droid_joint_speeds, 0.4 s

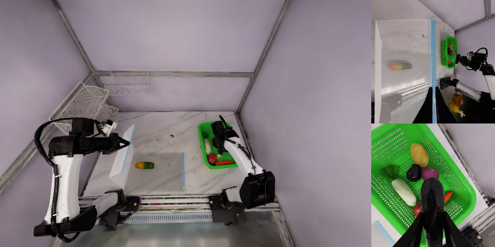R joints 11 77 65 -62 21 40, 283 -303 173, 30 -31 -90, -54 -84 11, 35. L joints 6 64 91 -89 40 -15, 205 219 351, 41 -60 -68, 2 -75 67, 3. Camera -122 -47 911, 63 -3 -78, -2 -100 2

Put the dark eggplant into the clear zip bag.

[0.41, -0.08, -0.07, 0.03, -0.02, -0.05, 0.73, 0.00, 0.00, 0.00, 0.00, 0.00, 0.00, 1.00]
